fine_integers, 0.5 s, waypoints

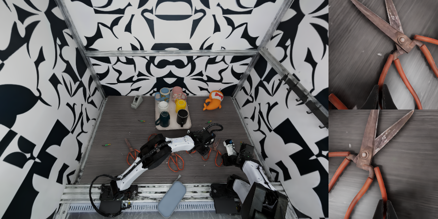R 189 -323 17, 48 19 -86, 15 -98 -13, 6. L 242 -211 18, 16 -49 -86, -84 -52 14, 8. Camera -126 69 901, 63 -2 -78, -1 -100 1
18911,-32346,1750,-28703,-1690,-7577,629,24218,-21085,1779,23979,-12690,5433,801

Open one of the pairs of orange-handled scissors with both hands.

18865,-32231,1738,-28657,-1710,-7543,376,24388,-20820,2092,23373,-13709,5411,368
